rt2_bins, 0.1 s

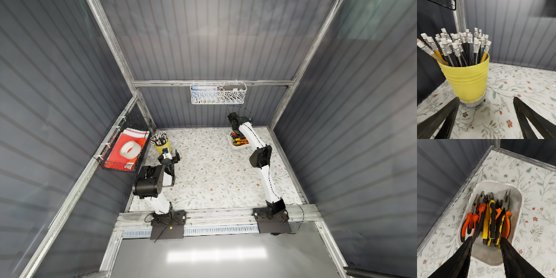R 541 -212 153, 41 -43 -81, -84 -53 -14, 45. L 401 344 117, 96 21 -16, 22 -97 4, 89. Camera -119 76 884, 64 -2 -77, -4 -100 0

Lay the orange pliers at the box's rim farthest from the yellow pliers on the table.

0 128 128 128 128 127 128 128 128 128 128 128 128 128 0
